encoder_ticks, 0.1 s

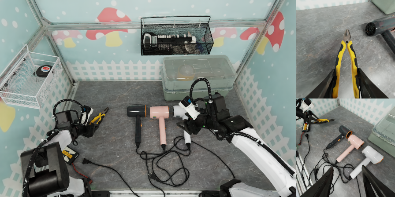R joints 24 66 58 -37 -21 -17, 282 -123 232, 47 57 -67, 75 -66 -4, 60. L joints 19 83 38 -9 31 30, 343 331 81, 64 -32 -70, -38 -92 8, 50. Camera -121 32 893, 62 0 -78, 0 -100 0
2315,2803,2709,1629,1811,1852,60,2259,2996,2478,1950,2398,2393,50

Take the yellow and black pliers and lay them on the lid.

2295,2865,2755,1630,1691,1746,60,2221,2956,2539,1887,2480,2466,8
